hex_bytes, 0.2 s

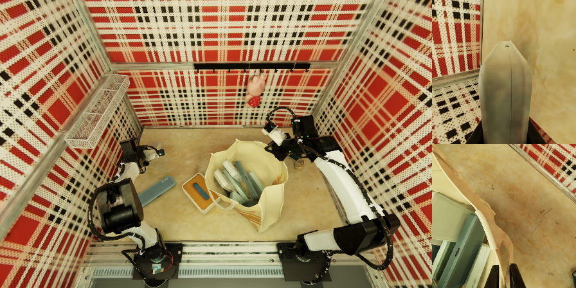R 222 593 464, -47 72 51, 67 -8 74, 9. L -380 748 559, -10 62 78, 15 78 -61, 29. Camera 886, 0 77 63, 100 1 0

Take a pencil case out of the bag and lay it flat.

800800800800800800FFF8047FC8047F77FE801FFF
